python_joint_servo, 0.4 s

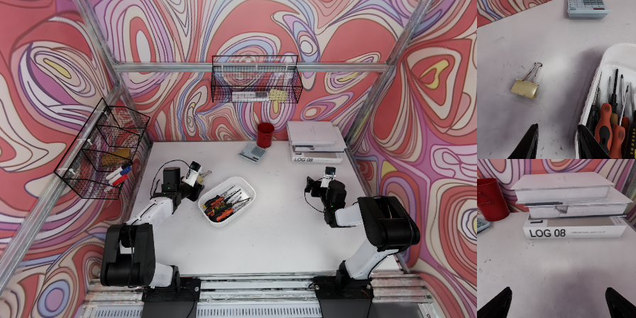R joints 2 99 26 53 4 4, 416 -304 91, 94 -5 -34, -7 -100 -4, 92. L joints -1 82 42 -4 20 22, 378 238 118, 68 -35 -64, -49 -87 -5, 37. Camera -129 68 898, 64 -1 -77, -1 -100 0
right.servo_j([0.031, 1.728, 0.448, 0.932, 0.068, 0.072])
right.gripper.move(0.092)
left.servo_j([-0.014, 1.439, 0.742, -0.066, 0.341, 0.385])
left.gripper.move(0.037)

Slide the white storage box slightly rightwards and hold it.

left.servo_j([-0.031, 1.582, 0.963, -0.374, 0.530, 0.579])
left.gripper.move(0.036)
